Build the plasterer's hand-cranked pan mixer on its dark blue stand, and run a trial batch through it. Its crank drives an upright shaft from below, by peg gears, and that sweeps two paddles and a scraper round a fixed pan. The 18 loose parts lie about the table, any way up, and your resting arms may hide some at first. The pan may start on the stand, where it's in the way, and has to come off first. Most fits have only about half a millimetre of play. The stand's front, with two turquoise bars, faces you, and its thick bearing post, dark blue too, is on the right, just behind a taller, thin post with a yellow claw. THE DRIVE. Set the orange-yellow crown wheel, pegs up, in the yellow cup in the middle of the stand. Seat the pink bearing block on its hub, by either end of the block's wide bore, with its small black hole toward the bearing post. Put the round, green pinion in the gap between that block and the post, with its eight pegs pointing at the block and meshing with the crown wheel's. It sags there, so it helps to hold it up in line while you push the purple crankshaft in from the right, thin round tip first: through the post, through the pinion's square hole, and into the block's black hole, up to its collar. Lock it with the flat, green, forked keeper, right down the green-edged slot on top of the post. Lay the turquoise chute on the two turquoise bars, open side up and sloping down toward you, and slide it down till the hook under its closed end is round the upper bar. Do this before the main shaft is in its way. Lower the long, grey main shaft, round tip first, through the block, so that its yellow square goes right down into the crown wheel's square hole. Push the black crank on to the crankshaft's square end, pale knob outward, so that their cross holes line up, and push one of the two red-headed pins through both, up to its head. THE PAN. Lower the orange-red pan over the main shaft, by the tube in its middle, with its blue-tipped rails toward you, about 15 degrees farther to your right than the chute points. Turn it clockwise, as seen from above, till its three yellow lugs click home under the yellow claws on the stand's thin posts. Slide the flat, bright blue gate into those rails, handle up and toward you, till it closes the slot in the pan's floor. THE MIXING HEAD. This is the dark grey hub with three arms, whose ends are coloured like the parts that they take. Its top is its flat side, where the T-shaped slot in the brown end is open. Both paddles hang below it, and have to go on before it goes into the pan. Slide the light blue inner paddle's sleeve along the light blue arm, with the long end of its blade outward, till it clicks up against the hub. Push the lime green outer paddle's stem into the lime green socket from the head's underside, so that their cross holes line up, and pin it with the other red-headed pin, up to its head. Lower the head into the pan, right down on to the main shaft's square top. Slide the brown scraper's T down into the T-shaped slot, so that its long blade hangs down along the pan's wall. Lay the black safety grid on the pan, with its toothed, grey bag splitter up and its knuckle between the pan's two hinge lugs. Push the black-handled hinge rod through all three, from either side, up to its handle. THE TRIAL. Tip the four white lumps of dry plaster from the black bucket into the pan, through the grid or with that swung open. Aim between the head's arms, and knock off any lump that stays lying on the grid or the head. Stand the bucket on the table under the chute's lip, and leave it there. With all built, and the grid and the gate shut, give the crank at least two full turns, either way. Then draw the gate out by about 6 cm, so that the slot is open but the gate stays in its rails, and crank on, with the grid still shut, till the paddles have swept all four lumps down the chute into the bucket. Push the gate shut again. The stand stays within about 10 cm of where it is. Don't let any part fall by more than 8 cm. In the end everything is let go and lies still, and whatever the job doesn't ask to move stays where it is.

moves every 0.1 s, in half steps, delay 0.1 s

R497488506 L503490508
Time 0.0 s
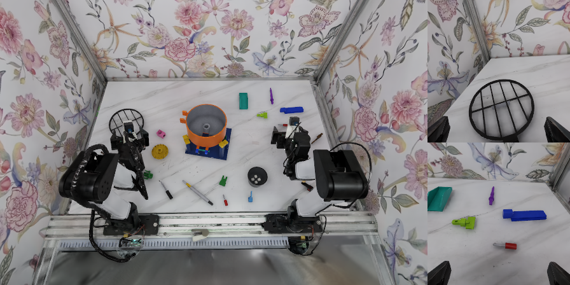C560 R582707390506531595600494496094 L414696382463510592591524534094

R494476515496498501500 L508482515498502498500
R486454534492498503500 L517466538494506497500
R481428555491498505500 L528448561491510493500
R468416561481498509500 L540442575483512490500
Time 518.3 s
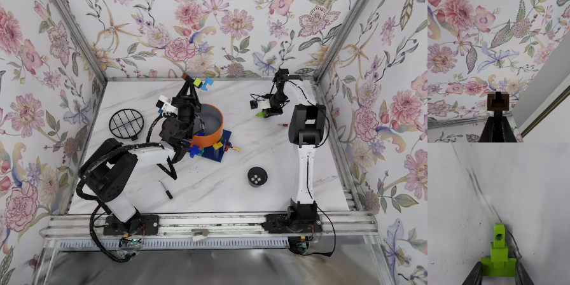C560 R567726422474596511488486598031 L483642396509460591465413465007

R502498500500500502470
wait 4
R498484498
R498470498
R498452498
R498436498
R497422504
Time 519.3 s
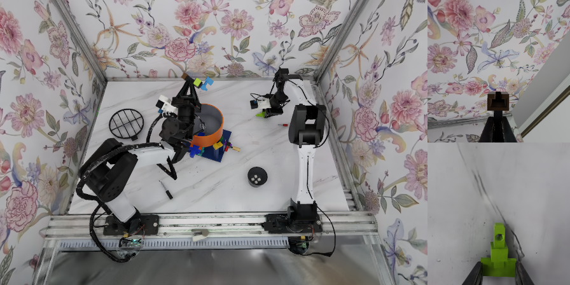C560 R567724421474596510488487598031 L483642396509460591465413465007

R496422501
R498442498
R497466494
R497482494
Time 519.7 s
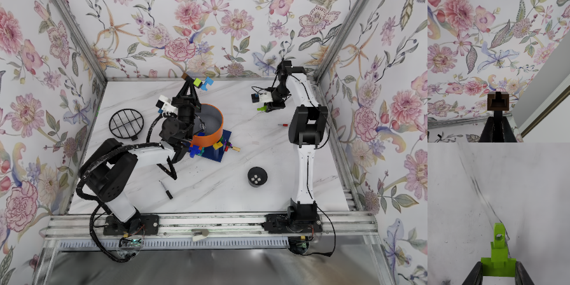C560 R568715423474596512488485598031 L483642396509460591465413465007

R498486498
R498486502
R497484504
R497488504
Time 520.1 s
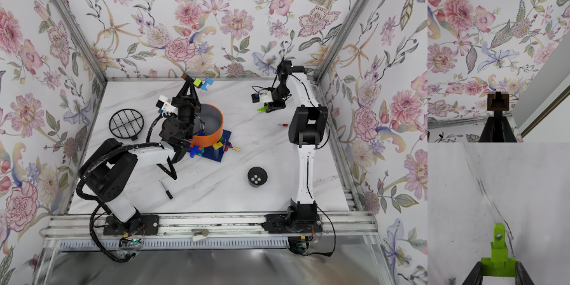C560 R567715422474596510488486598031 L483642396509460591465413465007

R498492502
hold
hold
hold
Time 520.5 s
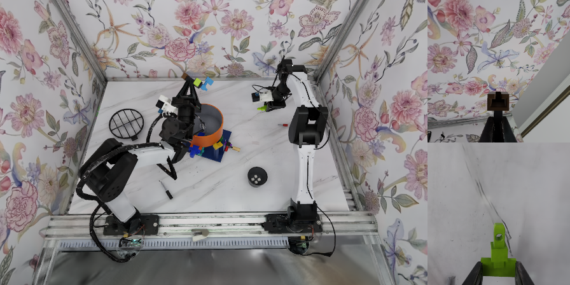C560 R567714422474596511488486598031 L483642396509460591465413465007

hold
R494480513506498501490
R489462524512498502490
R470436550529496508490
R456428566540492513490
R434414583555488519490
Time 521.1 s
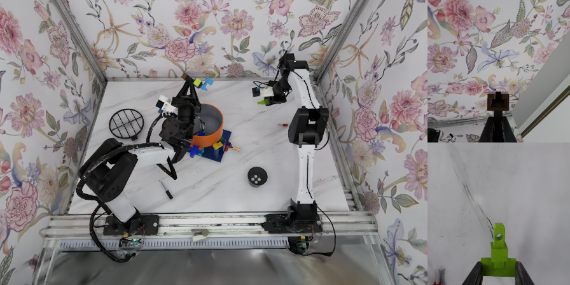C560 R566707426471594519488477597031 L483642396509460591465413465007

R421390601570484523490
R410362601580480528490
R404332597589478529490
R400310582593474530490
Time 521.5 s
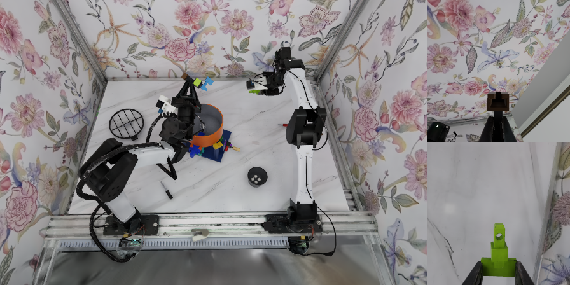C560 R555698438460583539485452587031 L483642396509460591465413465007

R397296572597472532490
R396294550597468532490
R398290534597466530490
R400286507599464529490
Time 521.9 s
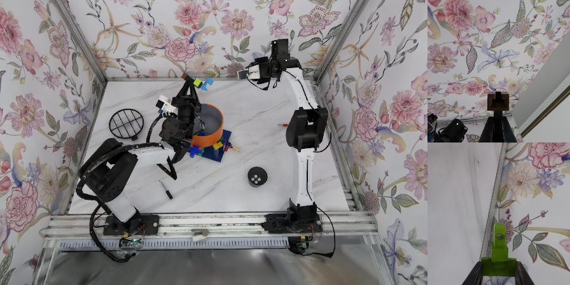C560 R540678447443558558483422561031 L483642396509460591465413465007

R401278487601464529490
R406276458602462527490
R409272437604462527490
R418280410606462526490
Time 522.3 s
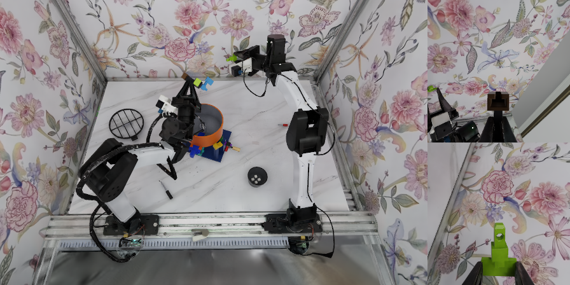C560 R525658446426527562486404526031 L483642396509460591465413465007

R425290389606462524490
R436306365606462522490
R444318350606464522490
R454342333604466521490
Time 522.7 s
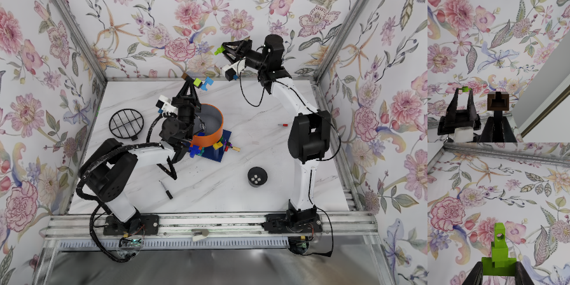C560 R512638433413497550495401486031 L483642396509460591465413465007

R462360321602468521490
R473388326593474520490
R482410335585478519490
R490436364569486517490
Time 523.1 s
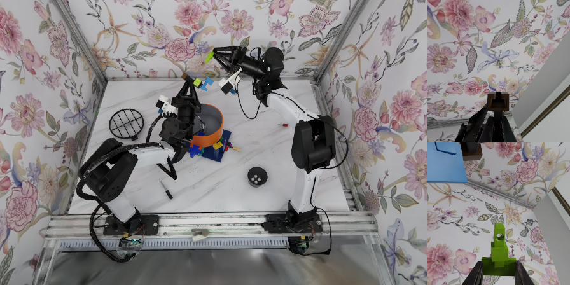C560 R503626411407477527507413452031 L483642396509460591465413465007

R496456390555492517490
R497466418540498515490
R496470436530502514490
R502464453524504513490
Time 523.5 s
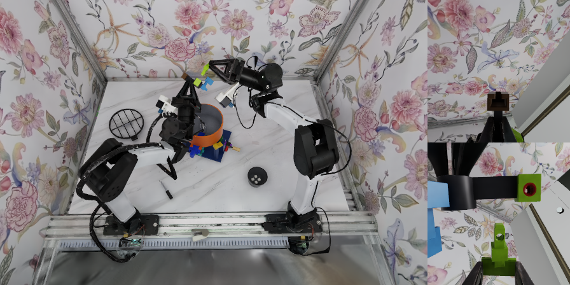C560 R500626398406470515514423438031 L483642396509460591465413465007

R507458465520506512490
R513456474518508512490
R513458478516508512490
R514460480514508512490
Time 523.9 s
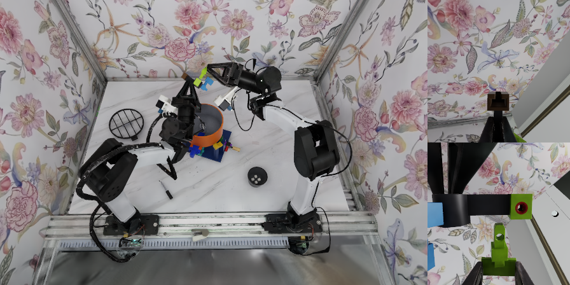C560 R499626395406470513515425435031 L483642396509460591465413465007

R512464482512508513490
R510464487511506511490
R509470491509506509490
R506484499505504505490
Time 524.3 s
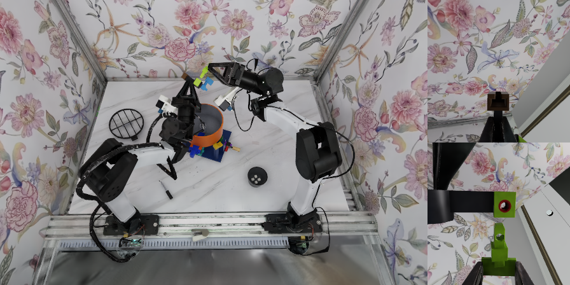C560 R500622393407466513516429432031 L483642396509460591465413465007

R502496502
R501504504
R499506504
R498506502
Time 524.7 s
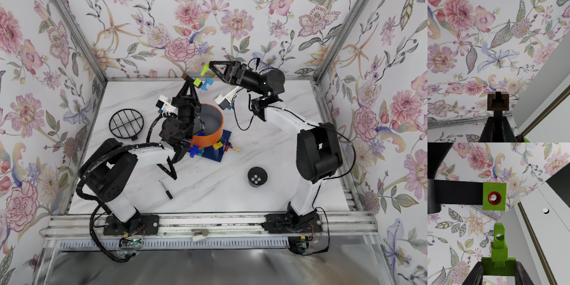C560 R501620393408464514517431430031 L483642396509460591465413465007

R498506502
R498506502
R498506502
R498506502
R498506502
R498506502
R498506502
R498504502
R498504502
R498504502
R498504502
hold
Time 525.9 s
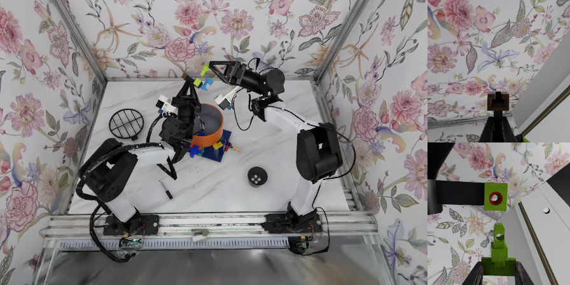C560 R500621393408464514516430430031 L483642396509460591465413465007

R496506499500496502490
R491510495500494502490
R489512493501492504490
R487514496501492504490
R490514497501492504490
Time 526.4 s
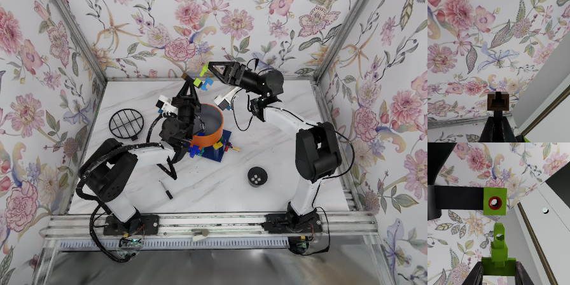C560 R499621392408463513518431430031 L483642396509460591465413465007

R494512497501494504490
R495508495501494504490
R497504494502494502490
R497506496
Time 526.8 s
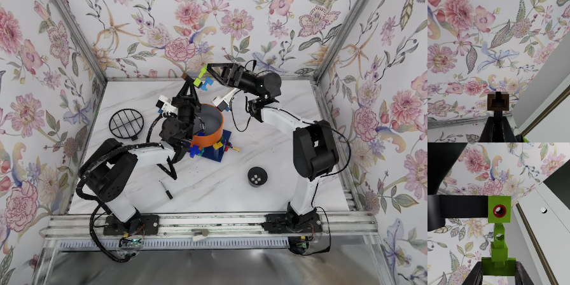C560 R499622392408462511520431431031 L483642396509460591465413465007

R498508500
R498506500
R498506498
R498504498
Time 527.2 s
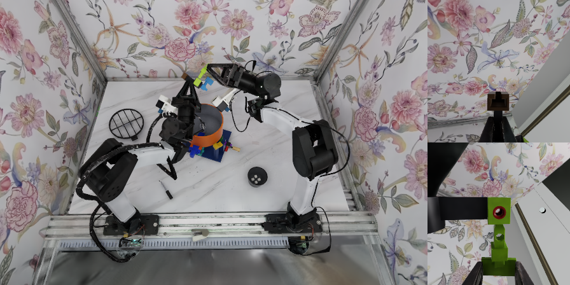C560 R498623392408461510521431431031 L483642396509460591465413465007

hold
hold
hold
hold
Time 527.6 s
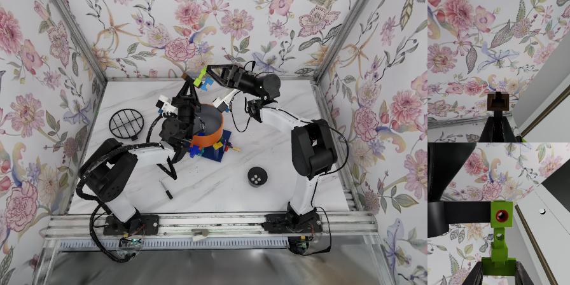C560 R498623392408462509522431431031 L483642396509460591465413465007

hold
hold
hold
R500496502
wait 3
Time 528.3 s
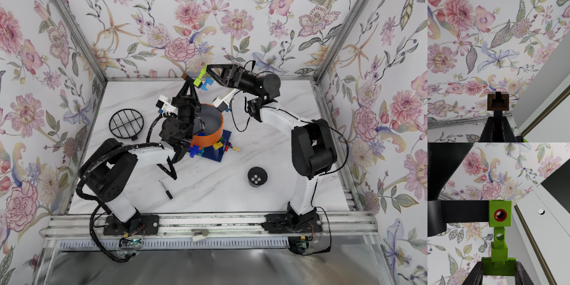C560 R498623392408461509522431431031 L483642396509460591465413465007

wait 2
R500504498500502498490
R497508494501502496490
R495510491
R492512487
R489512481
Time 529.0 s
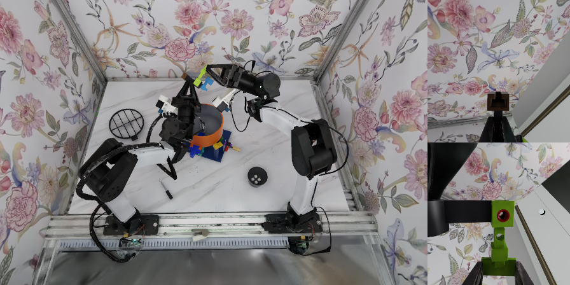C560 R498623392408462509522431430031 L483642396509460591465413465007

R489514479
R487514476
R484516472
R482518470
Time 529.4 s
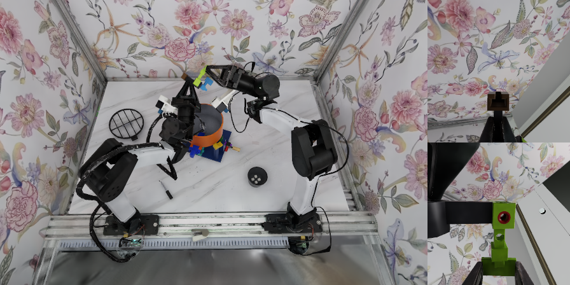C560 R498624392409461511521432430031 L482642396508460591466413465007

R477520467499496494490
R477520467499494494490
R478520469499492492490
R478520469499490492490
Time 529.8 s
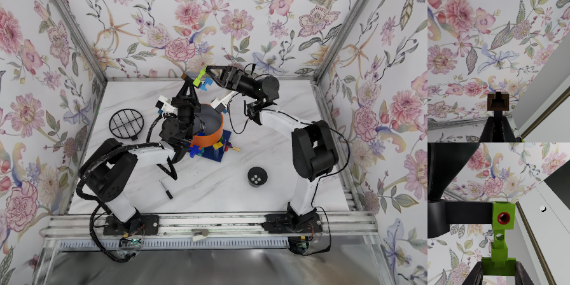C560 R498624392409460514520432429031 L482642396508460591465413465007

R480520468499490492490 L504498501
R478520469499490492490 L504498499
R480520468499490492490
R500500500500500500490
hold
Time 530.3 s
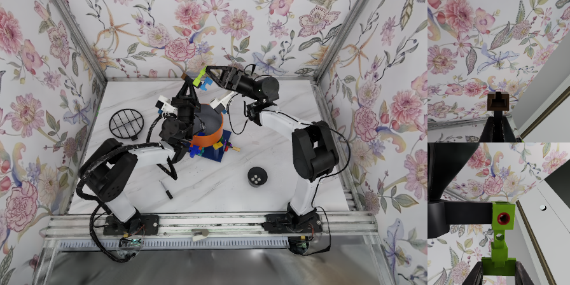C560 R498624391410459515519432429031 L482642396508460591465413465007

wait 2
R499500496501494494490
R499498496501488490490
R497500492499488490490
R490504489499490494490
R491510491497494496490 L501504504
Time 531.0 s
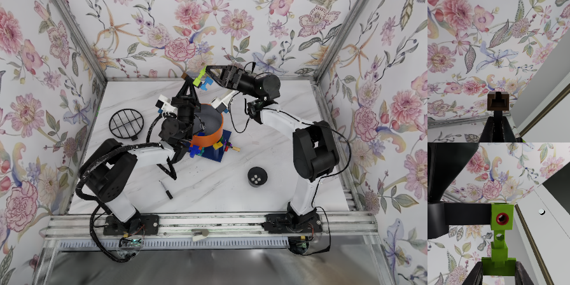C560 R498623390408462511520433429031 L483641395509459591465413465007

R491510493 L501504504
R489512491 L501504504
R491510493 L501504504
R493510495 L499506504
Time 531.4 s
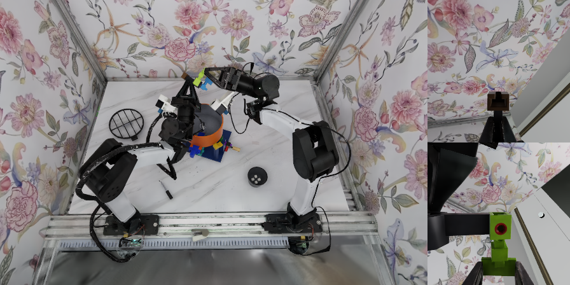C560 R496624389407463508521432429031 L483641395509459591465413464007

R493512495 L501506504
R491512493 L500506502
R491512491 L500504502
R488512487
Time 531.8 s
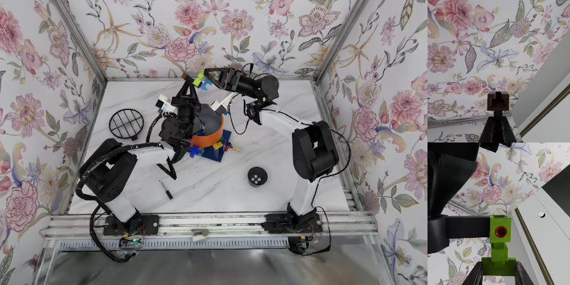C560 R496624389407463509521432430031 L483641396509459591465413465007

R488512487
R490510487
R492508489
R495506491
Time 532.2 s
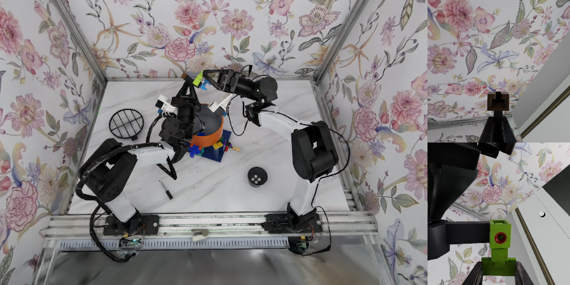C560 R495625389408463509521432430031 L482642396508460591465413465007

R495506491
R495506491
R495506491
R495506493
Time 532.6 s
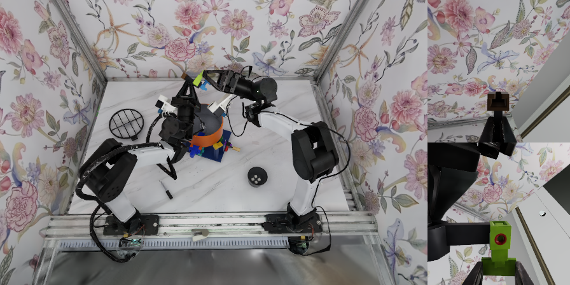C560 R495625388408462510520432430031 L482642396508460591465413465007

R495504493
R495504493
R495504493
R495504493
R495504495498498498517
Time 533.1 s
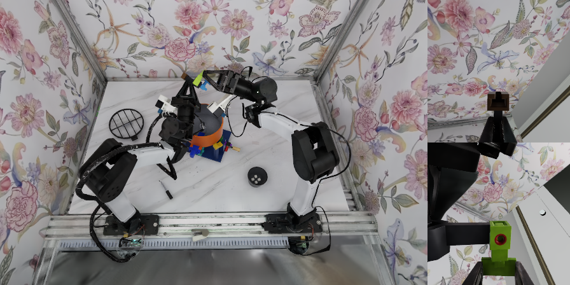C560 R495625388408462511520432430031 L482642396508460591465413465007

R495504495498498498517
R495504495498496498515
R511488511501506504500 L492502503
R516488512501506504500 L494502503
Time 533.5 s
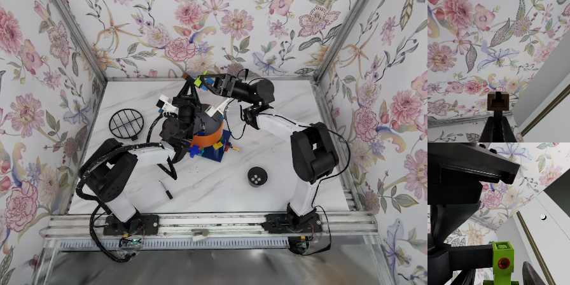C560 R493628386407464508521431431046 L483642395509460591466413465007

R514488512501504504500 L494502503
R527494508501506504500 L494502503
R535500503 L494502503
R544506496 L494502501
R547504488505504505500 L494502501
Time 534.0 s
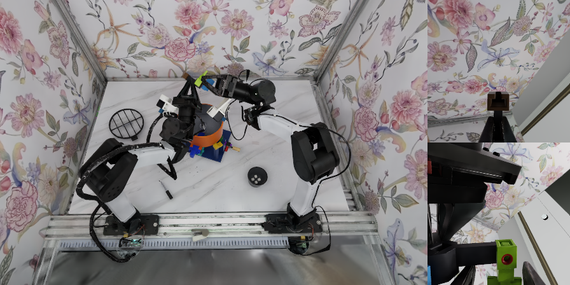C560 R494630386406466508520429432046 L484642395510460591466413465007

R546498482507502505500 L496502501
R544494480507502507500 L496502501
R535488487507504507500 L496502501
R523486493507504507500 L496502501
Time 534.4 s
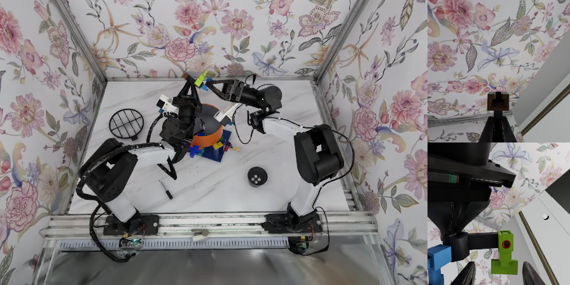C560 R500633384406466508520429433046 L484642395510460591466413465007

R516482498507504507500 L496502501
R514484500505504505500 L496502501
R512486502503506506500 L496502501
R513486504503506506500 L496502501
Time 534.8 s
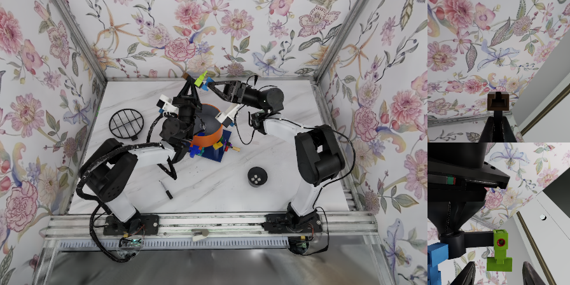C560 R501632383406465507521430432046 L484642395510460591465413465007

R511488505503506506500 L496502501
R509490505501504504500 L496502501
R505494505
R503496506
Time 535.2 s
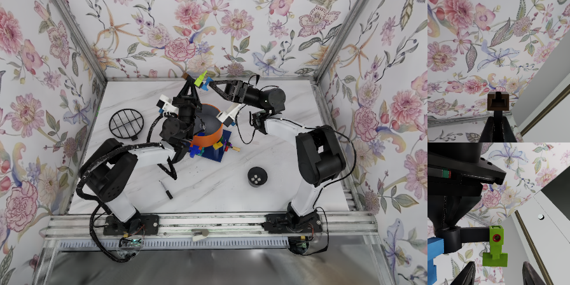C560 R502631382407464507521431431046 L484642395510460591465413465007

R503498506
R501498504
hold
hold
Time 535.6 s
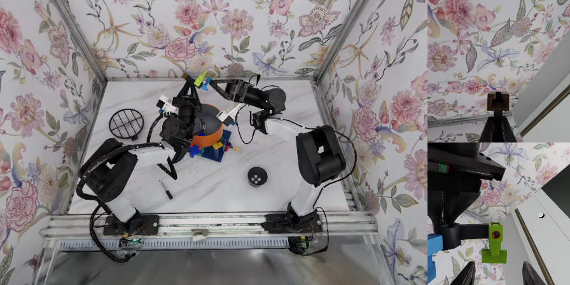C560 R502630383407463508521431431046 L483642395509460591465413465007

hold
hold
R502484514498502498477
R504468528496504499477
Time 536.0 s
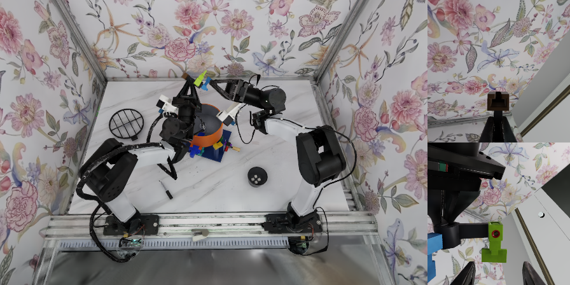C560 R502630383407463509521431431041 L483642396509460591465413465007

R511460567481512492488
R515458599470516488500
R531492631451522482500
R542528650439526480500
